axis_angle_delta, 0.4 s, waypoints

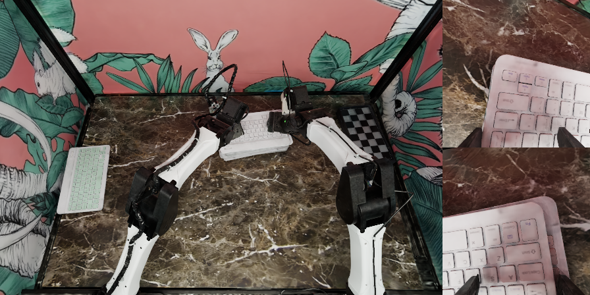R 561 -155 69, 50 21 -84, 1 -97 -23, 67. L 528 32 81, 56 -3 -83, 31 -92 24, 66. Camera 38 31 865, 48 2 -88, 0 -100 -2

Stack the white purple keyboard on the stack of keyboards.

right position: 0.2 1.2 -0.1; rotation: 0.82 -0.04 0.57 4.3; gripper: 6.6
left position: 0.4 -2.1 -1.3; rotation: -0.72 -0.18 -0.67 4.6; gripper: 6.6
